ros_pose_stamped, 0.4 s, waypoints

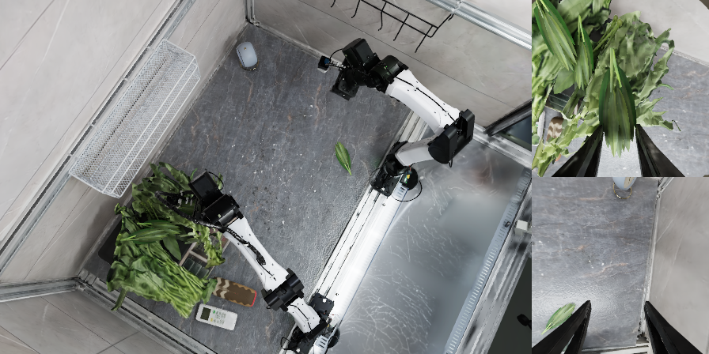R 318 -406 210, 46 -12 -88, 12 -97 20, 70. L 477 170 221, 43 16 -89, 36 -93 1, 43. Camera 235 199 1312, 11 -19 -98, -86 -50 0
right_pose: {position: {x: 0.3183, y: -0.4056, z: 0.2096}, orientation: {x: 0.966, y: 0.084, z: 0.231, w: 0.085}}
right_gripper: {position: 0.0702}
left_pose: {position: {x: 0.4772, y: 0.1704, z: 0.2206}, orientation: {x: -0.956, y: -0.179, z: -0.230, w: 0.038}}
left_gripper: {position: 0.0432}

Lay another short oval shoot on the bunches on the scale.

right_pose: {position: {x: 0.3183, y: -0.4056, z: 0.2095}, orientation: {x: 0.966, y: 0.084, z: 0.231, w: 0.084}}
left_pose: {position: {x: 0.5306, y: 0.2151, z: 0.2150}, orientation: {x: -0.952, y: -0.163, z: -0.259, w: 0.026}}
left_gripper: {position: 0.0402}
